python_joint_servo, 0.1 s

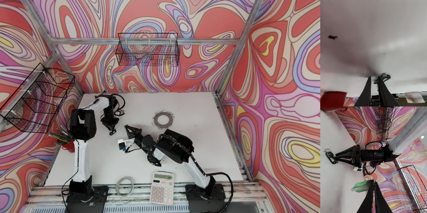R joints 56 128 51 86 8 -78, 321 122 138, 68 72 13, 8 -25 97, 2. L joints -8 136 109 -79 -2 12, 385 259 15, -28 7 -96, -33 -94 2, 14. Camera -121 -65 873, 63 -1 -77, -2 -100 0
right.servo_j([0.977, 2.241, 0.889, 1.506, 0.148, -1.364])
right.gripper.move(0.002)
left.servo_j([-0.132, 2.381, 1.907, -1.371, -0.039, 0.213])
left.gripper.move(0.014)

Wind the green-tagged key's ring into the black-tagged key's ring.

right.servo_j([0.976, 2.240, 0.888, 1.520, 0.147, -1.364])
right.gripper.move(0.000)
left.servo_j([-0.144, 2.383, 1.911, -1.487, -0.070, 0.188])
